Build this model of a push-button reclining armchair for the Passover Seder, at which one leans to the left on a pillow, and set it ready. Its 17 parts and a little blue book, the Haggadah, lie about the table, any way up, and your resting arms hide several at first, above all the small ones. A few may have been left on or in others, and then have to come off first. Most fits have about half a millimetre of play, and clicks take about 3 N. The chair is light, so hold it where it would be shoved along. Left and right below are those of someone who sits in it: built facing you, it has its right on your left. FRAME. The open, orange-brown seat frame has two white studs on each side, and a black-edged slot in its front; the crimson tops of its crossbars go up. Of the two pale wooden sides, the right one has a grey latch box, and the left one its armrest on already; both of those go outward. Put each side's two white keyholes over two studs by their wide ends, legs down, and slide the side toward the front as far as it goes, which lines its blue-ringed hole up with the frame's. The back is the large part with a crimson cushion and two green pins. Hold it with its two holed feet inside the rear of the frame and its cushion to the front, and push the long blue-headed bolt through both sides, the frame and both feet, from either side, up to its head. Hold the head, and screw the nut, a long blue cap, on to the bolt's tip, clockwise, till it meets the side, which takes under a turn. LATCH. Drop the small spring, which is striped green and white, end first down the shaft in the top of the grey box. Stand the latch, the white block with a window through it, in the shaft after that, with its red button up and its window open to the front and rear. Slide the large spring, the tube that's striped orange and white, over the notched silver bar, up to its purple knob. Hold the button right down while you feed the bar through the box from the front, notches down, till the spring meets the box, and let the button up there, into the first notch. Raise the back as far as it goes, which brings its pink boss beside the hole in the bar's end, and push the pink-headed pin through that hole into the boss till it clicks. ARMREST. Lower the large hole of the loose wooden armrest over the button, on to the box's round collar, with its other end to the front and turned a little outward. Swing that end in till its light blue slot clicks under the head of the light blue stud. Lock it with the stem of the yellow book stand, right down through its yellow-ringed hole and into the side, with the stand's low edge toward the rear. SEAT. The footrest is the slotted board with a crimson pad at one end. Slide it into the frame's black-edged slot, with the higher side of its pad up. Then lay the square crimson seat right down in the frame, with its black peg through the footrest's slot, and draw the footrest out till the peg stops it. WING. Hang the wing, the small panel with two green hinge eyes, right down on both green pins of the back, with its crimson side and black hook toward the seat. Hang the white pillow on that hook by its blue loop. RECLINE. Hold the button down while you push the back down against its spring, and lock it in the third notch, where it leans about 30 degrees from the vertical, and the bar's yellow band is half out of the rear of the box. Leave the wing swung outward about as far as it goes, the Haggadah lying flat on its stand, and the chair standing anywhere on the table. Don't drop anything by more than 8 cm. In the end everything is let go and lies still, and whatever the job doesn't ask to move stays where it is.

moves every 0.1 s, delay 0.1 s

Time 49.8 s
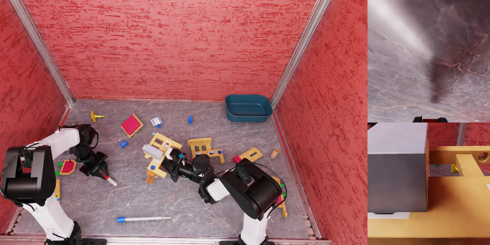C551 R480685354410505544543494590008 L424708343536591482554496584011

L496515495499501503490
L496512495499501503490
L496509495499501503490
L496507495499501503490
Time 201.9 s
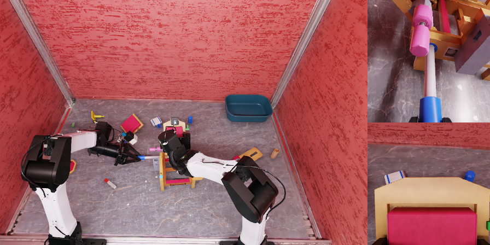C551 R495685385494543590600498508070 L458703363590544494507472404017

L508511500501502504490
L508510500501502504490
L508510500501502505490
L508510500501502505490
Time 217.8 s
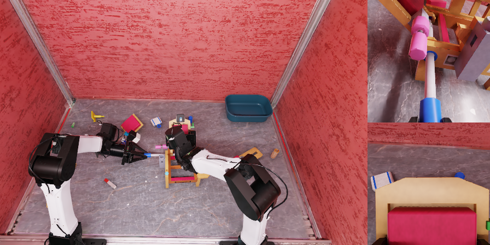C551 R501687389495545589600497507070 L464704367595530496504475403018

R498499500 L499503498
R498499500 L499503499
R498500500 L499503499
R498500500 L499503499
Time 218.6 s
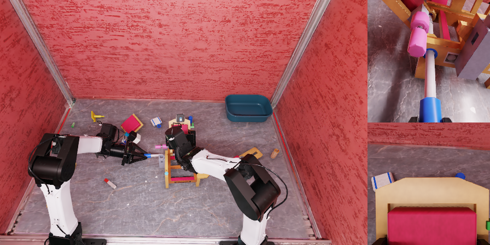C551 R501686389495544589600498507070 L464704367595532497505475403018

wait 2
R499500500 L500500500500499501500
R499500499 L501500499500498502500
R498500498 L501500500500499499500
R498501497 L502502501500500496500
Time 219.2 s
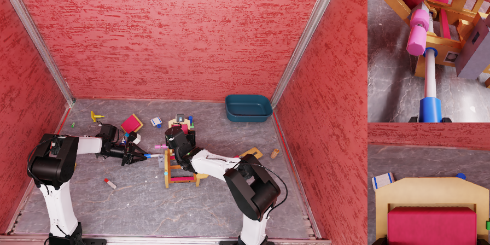C551 R501686389495544590600498507070 L464705367594533498507475403018

R499502498 L503501503500503497500
R499503499 L504500505500506498500
R500503500 L505499505499506501500
R500503501 L505497504500505503500
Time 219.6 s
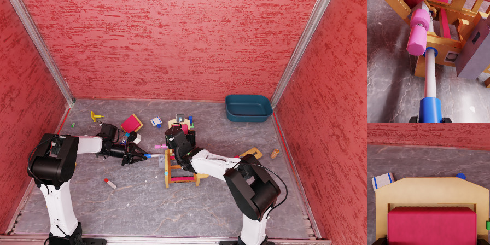C551 R501686389495544590600498507070 L464705367594533496505473404018

R499502502 L506497502501500503500
R499500502 L506497500502497503500
R499499501 L507498499503496499500
R500498501 L508498500503495496500
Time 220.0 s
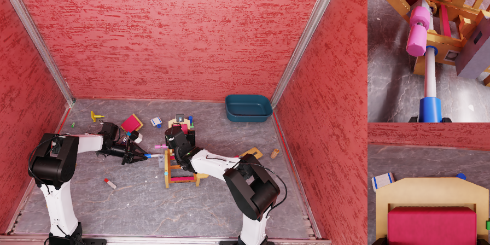C551 R500687389495544590600497507070 L464705366593537496507473404018

R500498499 L507500503502499492500
R500498498 L506501505501502491500
R500499497 L507499507501506493500
R500499496 L508498508501509495500
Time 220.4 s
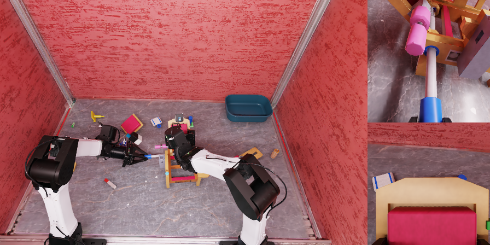C551 R500686389494544590600496508070 L464705366593536500510474404018

R500501495 L508496507501508499500
R499502495 L509494505502506502500
R499503496 L509494502504501503500
R500503498 L507495501503497502500
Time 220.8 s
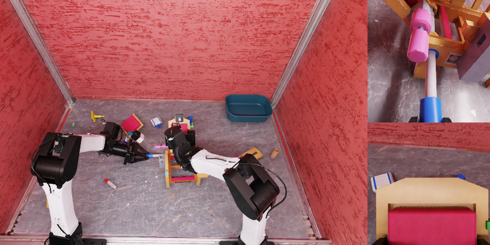C551 R500686389495544590600496507070 L466705367593536494505472404018

R500503499 L506496500503495498500
R500503500 L507496500503495495500
R501502500 L506497503502499493500
R501501500499501502490 L506497505500503493500
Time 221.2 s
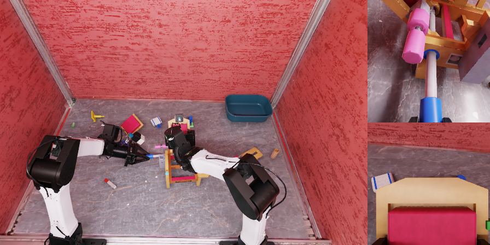C551 R500686389495543590600495508070 L466705366593537500510475404018

R501501499498501503490 L507497505500504495500
R501501498498501503490 L509497505500505497500
R500501498499501503490 L508497504501504497500
R500501498499501503490 L508497504502504497500
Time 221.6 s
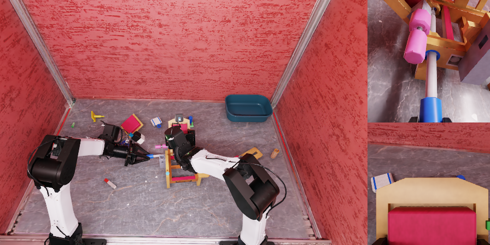C551 R500686390495543590600495508070 L467705366593536499510473404018

R500501498499501503490 L507497504502503496500
R500500498 L506497504502503496500
R500500498 L505497504502503496500
R500500498 L505497504502503496500
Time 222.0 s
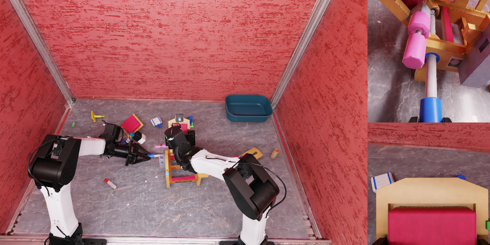C551 R500687389495544590600496507070 L468705367593537498509473404018

R500500498 L505498503502503496500
R500500498 L504498503503503497500
R500500498 L504498503503503497500
R500500498 L504498503503502497500
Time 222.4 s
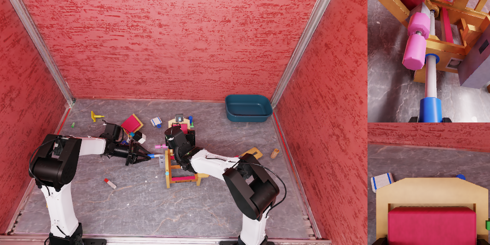C551 R500687389495544590600496507070 L468705367593536497508472404018

L503498503502502497500
L503498503502502497500
R499500498 L503498503502502497500
R499500498 L503498503502502497500
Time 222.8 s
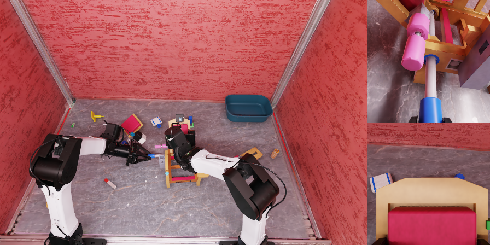C551 R501687389496544590600497506070 L468705367593536497507473404018

R499499498 L503498503502502497500
R499500498 L503498503502502497500
R499499498 L503498503502501497500
R499499498 L503498503502501498500
R499500498 L502498503502501498500
R499500498 L502498503502501498500
R499500500 L501498502
R499501501499498502490 L499498502502501500500
R499501502499497502490 L498498502501500501500
R499502503499497502490 L497498501501500502500
R499501503500496502490 L498499500
R499501502500496502490 L500499500501498502500
R499501502500496502490 L500499500501499500500
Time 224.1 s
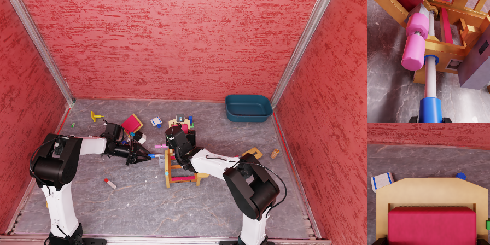C551 R501687390494545589600498507070 L468705367593536497507473404018

R500500502500497503490 L500500501502499498500
R500500501500498503490 L501499502502502499500
R500500499500499502490 L501499504501504500500
R500499499500500501490 L502498504501504502500
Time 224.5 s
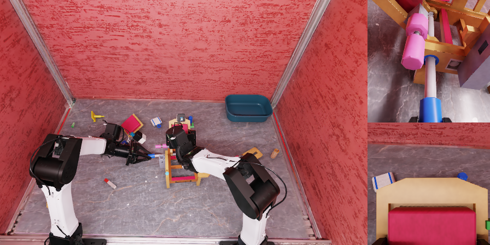C551 R501687390493545589600500508070 L468705367593536497507473404018

R500499498501501500490 L503498503500503504500
R498499498501500499490 L503498501502499504500
R497498498501500498490 L504498500502496504500
R496498498501499497490 L504499499502495501500
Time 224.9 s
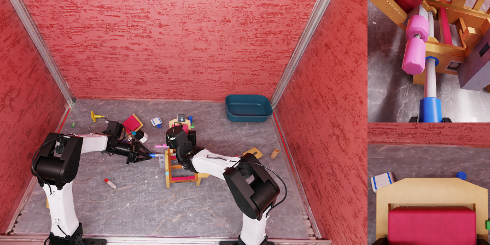C551 R501688390494545589600500507070 L469705367592538494506473404018

R494497499501498497490 L504500499502495499500
R496498500501497497490 L504500500500497496500
R497498502501497498490 L503501502500499495500
R498499502500497500490 L503500503499502497500
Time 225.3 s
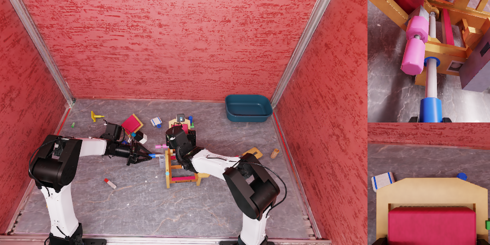C551 R501687390494544589600498508070 L469705367593537499509475404018

R498499502500497501490 L504499504499505499500
R499499502500497502490 L505499504499505501500
R500500501500498503490 L506498503501504504500
R500499500500499503490 L505498501502500504500
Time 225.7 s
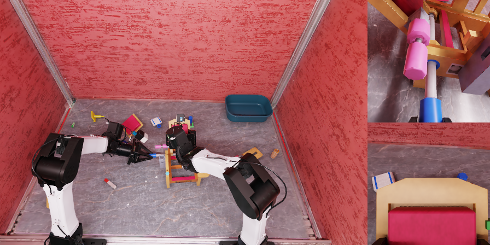C551 R501688390493545589600499508070 L470705367593537495506472404018

R500499499 L503498500502496504500
R500499499501501501490 L503499499502495501500
R500499498 L503499499502495499500
R499498498501501500490 L502500501500497497500
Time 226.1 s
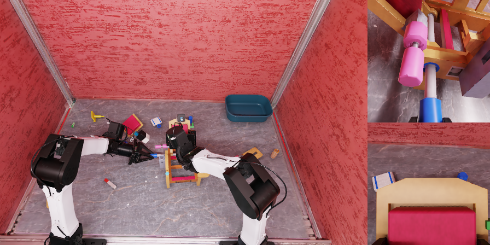C551 R501688390493545589600499508070 L471705367592539497508475403018

R498498499501500499490 L501500503499500497500
R499498500 L503500502499501499500
R500498501501499500490 L505500502499501500500
R500498501 L504500502
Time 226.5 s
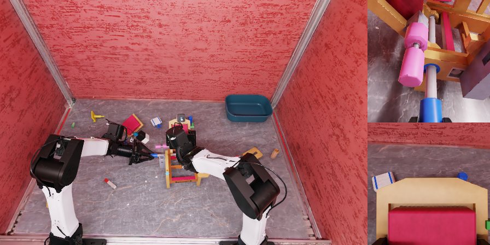C551 R501688390493545589600499508070 L471705367593537498508475404018

L503500501
R499498501
hold
R500498501
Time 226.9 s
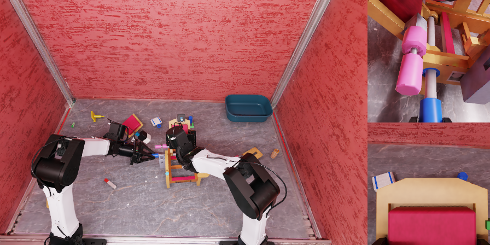C551 R501688390493545589600500508070 L472705367592538498508476403018

hold
hold
R499498501
hold
hold
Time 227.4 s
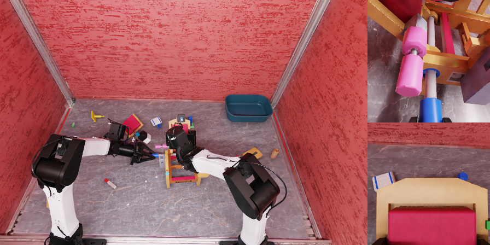C551 R501688390493544589600500508070 L473705367592538497507476403018

hold
hold
R499500500 L499500500
hold
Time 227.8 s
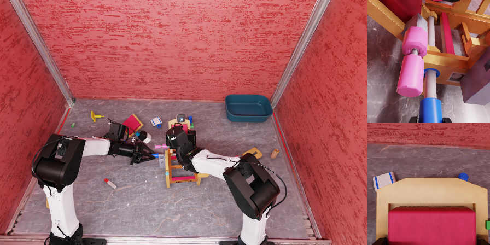C551 R501688390492544589600499509070 L473705367593538497507475403018

R499501500500499500490 L500500500500499500500
R499500501500498500490 L501500499500498500500
R500501501500498501490 L501501500500498498500
R501501501500499503490 L501501501501499496500
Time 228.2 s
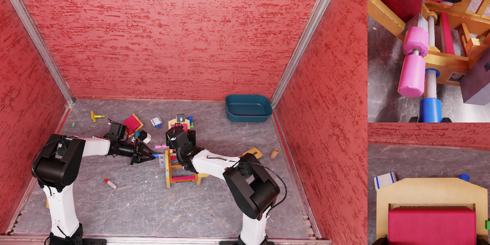C551 R500688390492544589600499510070 L473705367593537497508474404018

R501501499 L501501502502501498500
R501501498500502503490 L502501503502504500500
R502501497499503502490 L503500503502504503500
R502501497499504501490 L504500502503504506500
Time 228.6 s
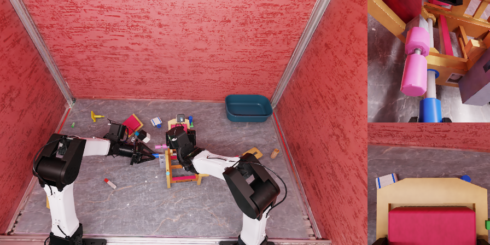C551 R500687390490543590599499511070 L473705367594535496507470405018

R501501497499503500490 L505500501505500506500
R501500497500503498490 L506499501506497506500
R499500497 L506499500506496503500
R498500497500501498490 L507500500506495501500
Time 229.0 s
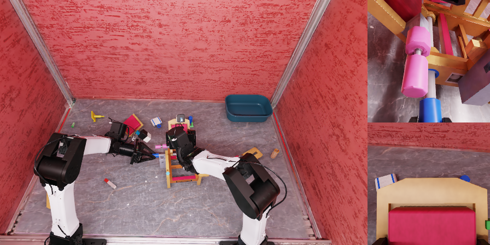C551 R500687390491543590599499510070 L473705367593536495507469405018

R498500499 L506500501506497499500
R499500500500500499490 L505501503505499498500
R500500500500499500490 L505501504504502500500
R500500500499499501490 L506500504503505502500
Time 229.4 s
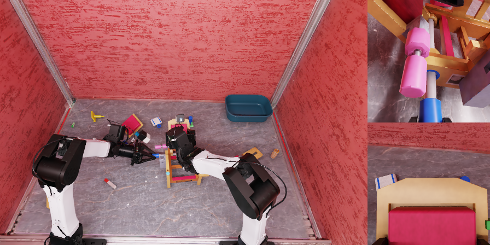C551 R500687390491542590599498511069 L473705367594534498508471405018

R501501500499500502490 L507500504503505504500
R502501499499500503490 L508500502504504507500
R501501498500500503490 L508500501506500507500
R501500497500501503490 L509499501507498507500
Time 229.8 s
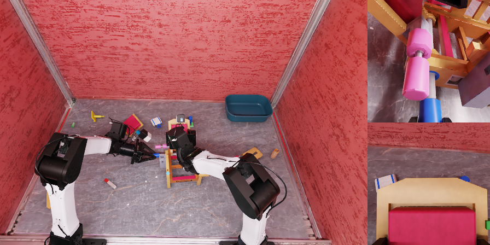C551 R500687390491542590599499511070 L474705367593535494506467406018

R501500496499502502490 L510500501508496504500
R501500496499503501490 L510499500508496501500
R501500496499504500490 L507500502507497499500
R500499496500504498490 L506501503505500498500
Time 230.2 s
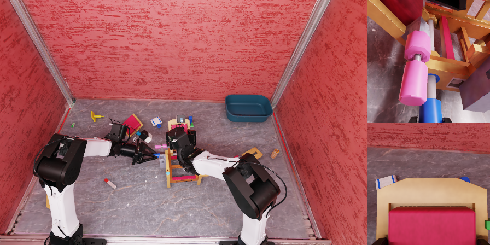C551 R500687390490541591599499511070 L474705367594535497508471405018

R501499497500502499490 L507501503504502501500
R501499498 L508501502503504503500
L509500502503502504500
R501499499499501501490 L509500501504501504500
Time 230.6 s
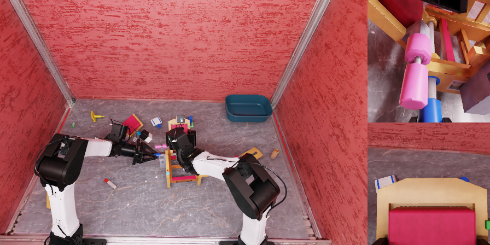C551 R500687390491541591599499510070 L475705368594534497507470405018

L508500501505500504500
L507500501505500504500
L507500501505500504500
L506501501505500504500
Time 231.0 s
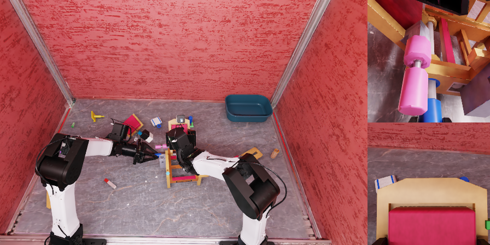C551 R500687390491541591599499510070 L476705368594535496507470405018

L506500501505500503500
L506500501504500503500
L506500501504500503500
L506500501504500503500
L506500501504500503500
L506500501505500503500
L506500501504500503500
L506500501504500503500
L506500501504500503500
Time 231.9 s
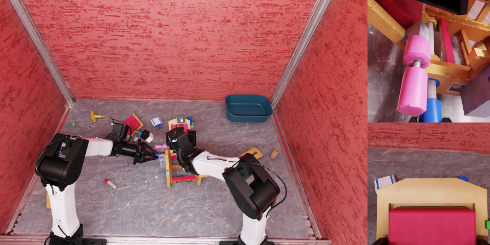C551 R501687390492541591600499510069 L476705368594535496507470405018

R500500499 L503500501504500502500
R499501500 L499500502504499501500
R498502500500499500490 L497500501504499501500
R498503501 L496500501505499501500
R498503501 L497501500504498501500
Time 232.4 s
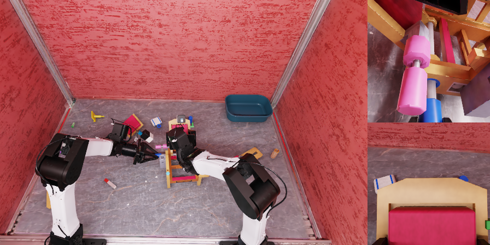C551 R501687390492541591600499509069 L476705368594535496507470405018

R497503501500497500490 L499501499504497501500
R498503502500497501490 L499501500504497499500
R499503502500497502490 L498502501503497498500
R499503500500499503490 L498502502502501499500
